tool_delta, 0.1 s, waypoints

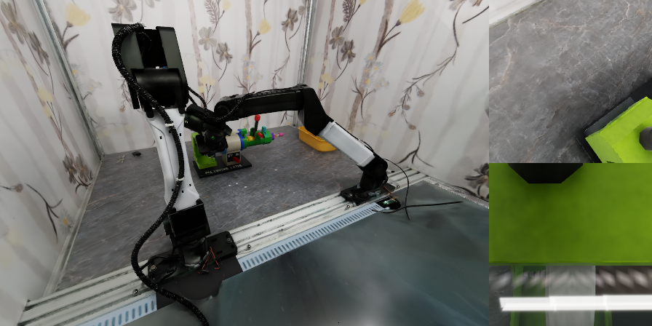R -137 323 688, -30 70 65, 91 0 42, 37. L -266 171 727, 19 71 68, 98 -7 -20, 35. Camera 430, 0 48 88, 100 0 0

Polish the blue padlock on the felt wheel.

R490503464501500500463 L500500500500499500501
